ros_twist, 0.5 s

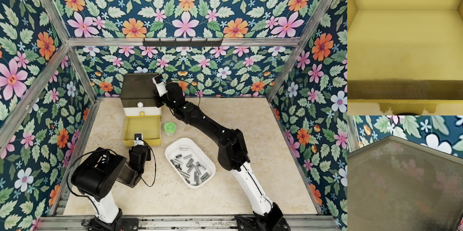R 564 151 233, 75 61 -25, 63 -77 0, 0. L 365 222 40, 89 5 -45, 5 -100 -1, 29. Camera -115 62 884, 63 -1 -78, -1 -100 0

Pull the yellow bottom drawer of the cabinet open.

right_twist: {linear: {x: 0.000, y: 0.000, z: 0.000}, angular: {x: 0.00, y: 0.00, z: 0.01}}
right_gripper: {position: 0.000}
left_twist: {linear: {x: -0.002, y: -0.002, z: 0.004}, angular: {x: 0.00, y: -0.01, z: 0.00}}
left_gripper: {position: 0.019}
